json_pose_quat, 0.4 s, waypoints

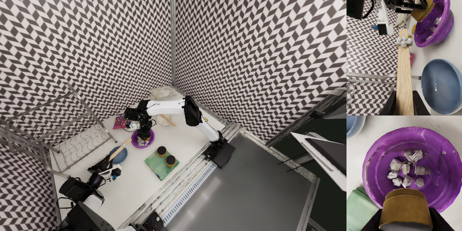R 368 -4 104, 4 13 -99, 62 -78 -8, 62. L 368 230 137, 58 -80 -18, -37 -6 -93, 19. Camera -33 141 765, 45 -45 -77, -71 -71 0
{"right": {"position": [0.368, -0.004, 0.104], "rotation": [0.055, -0.942, -0.328, -0.038], "gripper": 0.062}, "left": {"position": [0.368, 0.230, 0.137], "rotation": [0.091, -0.355, 0.680, -0.635], "gripper": 0.019}}

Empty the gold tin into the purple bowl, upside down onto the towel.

{"right": {"position": [0.371, -0.011, 0.125], "rotation": [0.040, -0.941, -0.330, -0.068], "gripper": 0.022}, "left": {"gripper": 0.000}}
